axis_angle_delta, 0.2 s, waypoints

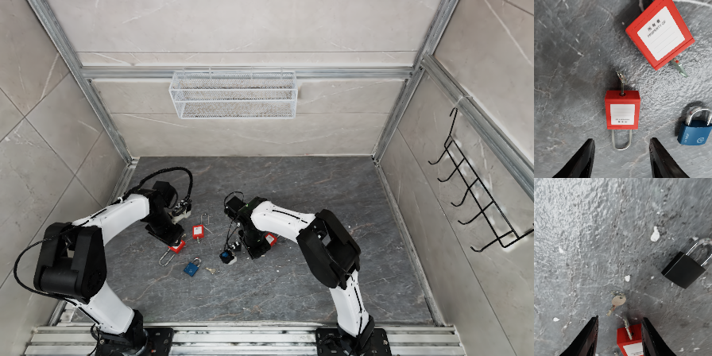R 262 -22 49, 0 2 -100, 84 54 1, 36. L 294 264 66, 1 0 -100, -50 -87 0, 52. Camera -120 -65 880, 65 0 -76, 0 -100 0

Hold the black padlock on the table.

right position: 0.1 -0.2 -2.0; rotation: -0.53 0.03 0.85 1.8; gripper: 3.7
left gripper: 5.2
